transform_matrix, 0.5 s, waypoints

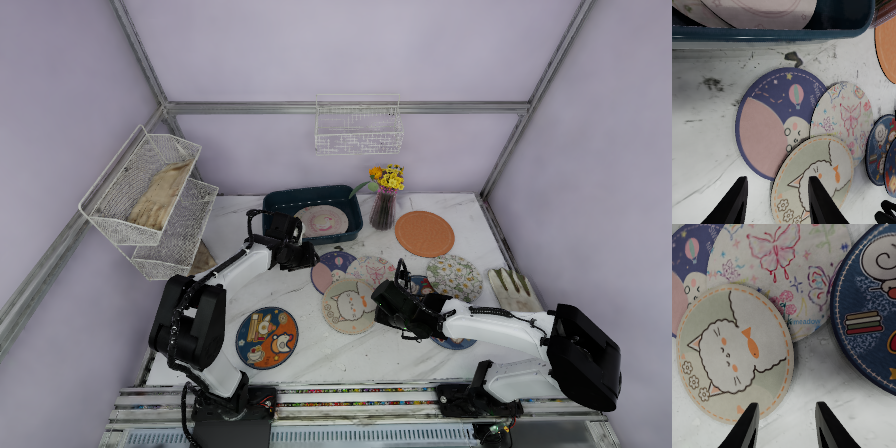R 212 -87 71, 46 18 -87, -19 -94 -29, 39. L 357 124 114, 35 -45 -82, -8 -89 45, 39. Camera -131 58 877, 64 -1 -77, -2 -100 0
right matrix: 0.866 -0.186 0.465 0.212 -0.298 -0.937 0.180 -0.087 0.402 -0.294 -0.867 0.071; gripper: 0.039
left matrix: 0.932 -0.084 0.353 0.357 0.090 -0.889 -0.449 0.124 0.352 0.450 -0.821 0.114; gripper: 0.039

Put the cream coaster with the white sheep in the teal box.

right matrix: 0.892 -0.102 0.440 0.243 -0.232 -0.940 0.251 -0.077 0.388 -0.326 -0.862 0.070; gripper: 0.038
left matrix: 0.923 -0.198 0.330 0.294 -0.051 -0.913 -0.405 0.103 0.382 0.357 -0.853 0.079; gripper: 0.038
